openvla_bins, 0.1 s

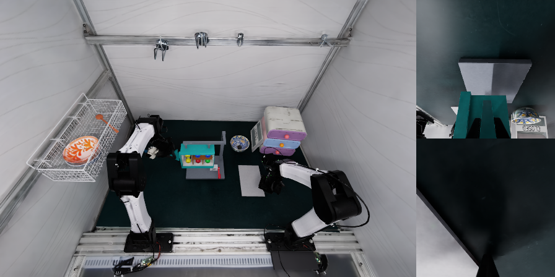R 305 280 884, -1 66 75, 89 35 -30, 0. L -177 90 863, 41 59 69, -1 -75 66, 10. Camera 865, 1 -64 -76

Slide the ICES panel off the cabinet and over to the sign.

124 129 127 128 122 121 0 128 128 128 128 128 128 0
